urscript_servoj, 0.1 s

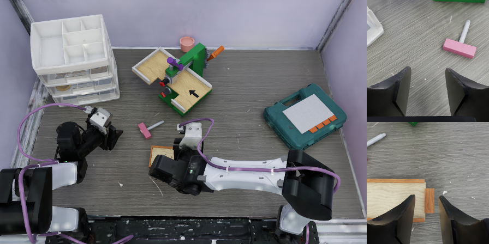R joints 71 96 61 -33 58 63, 227 -21 116, 86 -7 -50, -7 -100 2, 32. L joints 1 80 15 44 33 17, 331 226 85, 79 -54 -29, -58 -81 -8, 47. Camera -153 4 980, 49 -1 -87, -1 -100 0
servoj([1.2474, 1.6741, 1.0656, -0.5808, 1.0086, 1.0959]) # right
rq_move(163) # right
servoj([0.0229, 1.3901, 0.2700, 0.7597, 0.5816, 0.2988]) # left
rq_move(120) # left

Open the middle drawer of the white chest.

rq_move(164) # right
servoj([0.0433, 1.4948, 0.2558, 1.0293, 0.3377, 0.1640]) # left
rq_move(123) # left
